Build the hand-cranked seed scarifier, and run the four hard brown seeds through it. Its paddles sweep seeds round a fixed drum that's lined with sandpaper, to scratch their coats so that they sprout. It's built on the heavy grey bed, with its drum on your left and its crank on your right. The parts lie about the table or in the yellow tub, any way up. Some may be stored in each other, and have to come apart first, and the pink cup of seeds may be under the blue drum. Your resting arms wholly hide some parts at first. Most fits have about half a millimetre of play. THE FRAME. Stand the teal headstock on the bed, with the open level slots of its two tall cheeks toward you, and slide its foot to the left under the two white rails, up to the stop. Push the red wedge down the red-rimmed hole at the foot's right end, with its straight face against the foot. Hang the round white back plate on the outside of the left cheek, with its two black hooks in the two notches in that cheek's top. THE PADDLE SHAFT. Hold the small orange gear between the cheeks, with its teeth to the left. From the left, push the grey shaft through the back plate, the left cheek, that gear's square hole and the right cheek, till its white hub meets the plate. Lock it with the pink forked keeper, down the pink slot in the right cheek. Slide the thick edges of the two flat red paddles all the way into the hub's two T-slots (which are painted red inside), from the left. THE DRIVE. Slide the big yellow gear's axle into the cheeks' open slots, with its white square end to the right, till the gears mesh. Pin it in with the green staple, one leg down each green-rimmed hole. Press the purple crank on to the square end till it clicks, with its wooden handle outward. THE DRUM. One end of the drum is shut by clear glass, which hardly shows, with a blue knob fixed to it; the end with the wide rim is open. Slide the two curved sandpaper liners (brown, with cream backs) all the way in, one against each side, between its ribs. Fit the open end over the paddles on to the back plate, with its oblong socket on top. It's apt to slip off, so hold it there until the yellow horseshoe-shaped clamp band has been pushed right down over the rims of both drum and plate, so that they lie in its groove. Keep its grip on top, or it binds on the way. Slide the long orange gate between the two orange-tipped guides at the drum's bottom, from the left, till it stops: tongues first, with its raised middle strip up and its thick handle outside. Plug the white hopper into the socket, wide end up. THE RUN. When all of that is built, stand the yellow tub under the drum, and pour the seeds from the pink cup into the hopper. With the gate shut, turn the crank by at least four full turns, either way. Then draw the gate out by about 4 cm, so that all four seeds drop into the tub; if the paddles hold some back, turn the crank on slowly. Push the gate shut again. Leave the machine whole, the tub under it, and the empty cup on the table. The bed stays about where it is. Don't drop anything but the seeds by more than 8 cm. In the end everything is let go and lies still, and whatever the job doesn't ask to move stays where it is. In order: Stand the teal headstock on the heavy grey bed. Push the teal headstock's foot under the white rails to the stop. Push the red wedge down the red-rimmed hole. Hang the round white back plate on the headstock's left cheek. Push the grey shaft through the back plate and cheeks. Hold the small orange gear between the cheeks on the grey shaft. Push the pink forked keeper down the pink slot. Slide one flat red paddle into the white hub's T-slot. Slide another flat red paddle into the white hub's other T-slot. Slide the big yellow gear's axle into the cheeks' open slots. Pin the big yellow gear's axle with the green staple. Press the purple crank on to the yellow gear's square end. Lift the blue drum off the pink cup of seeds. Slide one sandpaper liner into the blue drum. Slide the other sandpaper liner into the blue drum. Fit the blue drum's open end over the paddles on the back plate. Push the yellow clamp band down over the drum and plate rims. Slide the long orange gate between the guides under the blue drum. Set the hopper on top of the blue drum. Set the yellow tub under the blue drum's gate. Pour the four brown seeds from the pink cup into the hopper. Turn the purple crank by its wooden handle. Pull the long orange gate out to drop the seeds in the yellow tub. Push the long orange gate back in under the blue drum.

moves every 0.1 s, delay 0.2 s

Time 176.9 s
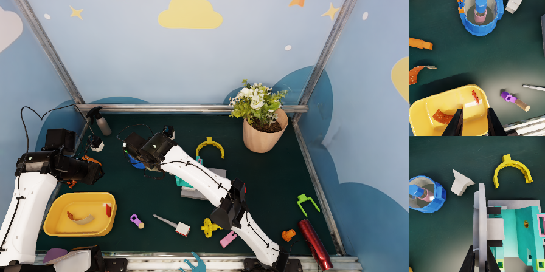C551 R471673361508582557599500485012 L409670343510590542597501474029

hold
R503500499
R506501498501500500490
R509501498
R507500499
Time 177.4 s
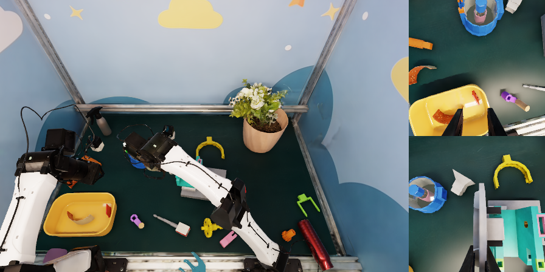C551 R471673361508582557599500485012 L409670343510590542597501474029

R502502502503500501490
R500507503
R499508503
R498506503
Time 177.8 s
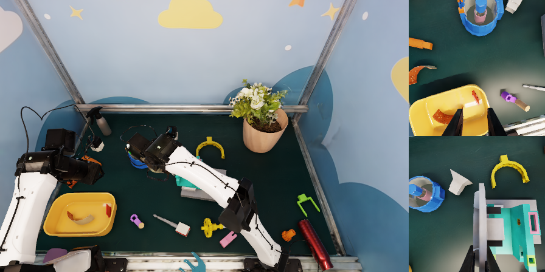C551 R473672359507582557599501485012 L409670343510590542597501474029

R499504503
R500505502
R500505501
R501504501
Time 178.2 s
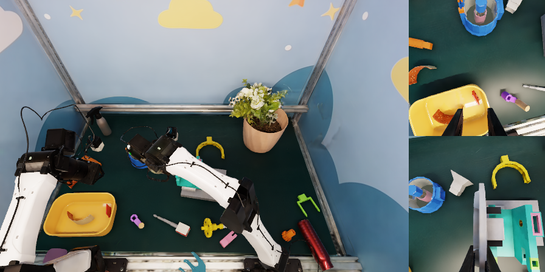C551 R473673360507581558599502485012 L409670343510590542597501474029

R500503501
R500503500
R500503500
R500503500
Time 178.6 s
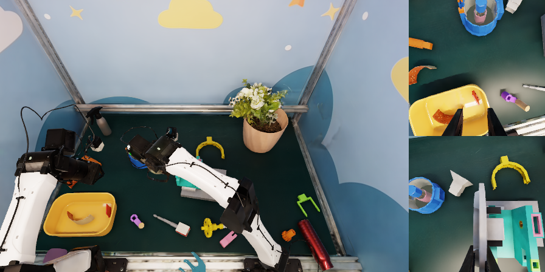C551 R473673360508581559599502485012 L409670343510590542597501474029

R500502500
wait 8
R501504500
R503507501
R503507501
R503503501
R504498501
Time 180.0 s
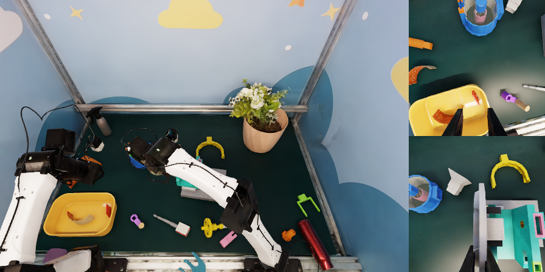C551 R473676360509581558599499485012 L409670343510590542597501474029

R504497501
R503499500
R502502499
R501503499
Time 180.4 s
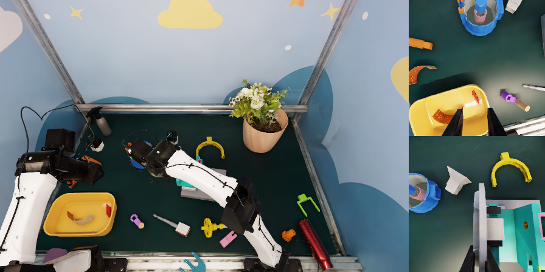C551 R473678360509581558599500486012 L409670343510590542597501474029

R501505500
R501506500
R501506500
R500504500
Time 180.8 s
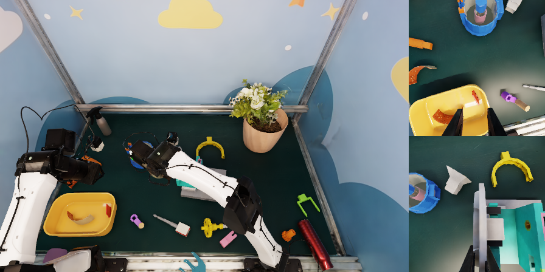C551 R473680360509580559599500485012 L409670343510590542597501474029

R501504500
R501504500
R501504500
R501504500
